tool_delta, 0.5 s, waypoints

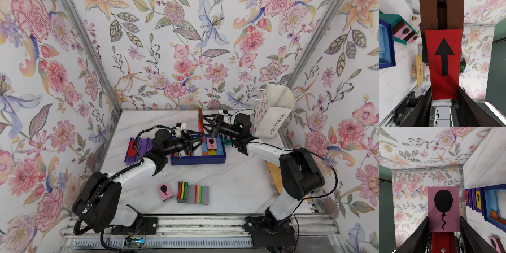R 68 608 539, -89 3 45, 0 100 -6, 53. L 52 600 433, 93 2 36, 0 -100 5, 43. Camera 881, 0 77 64, 100 0 0

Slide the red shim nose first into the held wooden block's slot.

R500500500500500500487 L515500492501487500487
